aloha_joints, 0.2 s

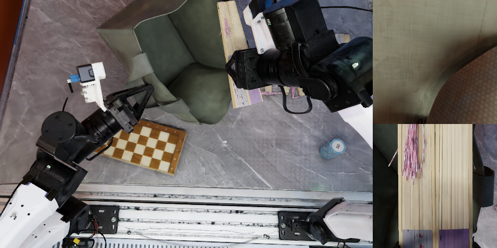R joints 37 86 98 -65 -4 20, 296 -74 289, 45 40 -80, 35 -90 -26, 54. L joints -26 43 23 19 19 -50, 254 118 252, 71 -71 -3, -43 -46 77, 18. Camera -2 22 817, 31 2 -95, 3 -100 -1
[-0.449, 0.758, 0.393, 0.328, 0.337, -0.871, 0.19, 0.639, 1.509, 1.710, -1.131, -0.065, 0.354, 0.57]

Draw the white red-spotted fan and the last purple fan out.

[-0.449, 0.758, 0.393, 0.328, 0.337, -0.871, 0.00, 0.545, 1.480, 1.723, -1.229, -0.070, 0.277, 0.14]
